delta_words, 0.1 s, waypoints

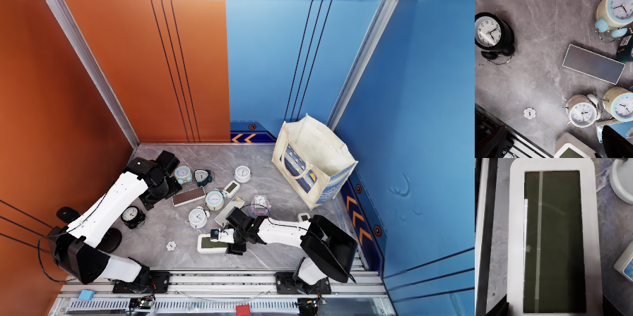R -39 865 262, -50 87 1, -2 -3 100, 68. L -289 690 380, -16 97 20, 77 0 64, 94. Camera 901, 0 76 65, 100 0 0

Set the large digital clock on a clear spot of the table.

R right 1 down 9 near 7 tipnear 1 ccw 1 tipleft 1 close 41 L left 1 tipaway 0 open 1
